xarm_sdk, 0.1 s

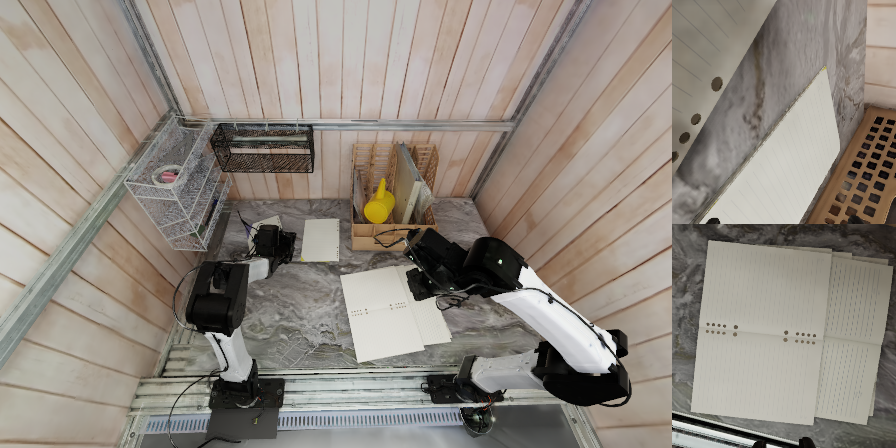R 184 -138 296, 40 11 -91, 27 -96 0, 16. L 475 212 66, 76 -31 -58, 54 -21 82, 55. Camera -113 68 884, 63 -2 -77, -2 -100 1
right.set_servo_cartesian([184.0, -138.3, 295.7, 179.9, -24.6, 15.8])
right.set_gripper_position(150)
left.set_servo_cartesian([475.1, 212.1, 65.9, 125.3, 0.1, 68.1])
left.set_gripper_position(499)

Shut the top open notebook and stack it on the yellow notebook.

right.set_servo_cartesian([184.2, -138.0, 295.9, 179.9, -24.7, 15.8])
right.set_gripper_position(142)
left.set_servo_cartesian([462.9, 224.1, 54.2, 127.3, 0.2, 66.7])
left.set_gripper_position(504)
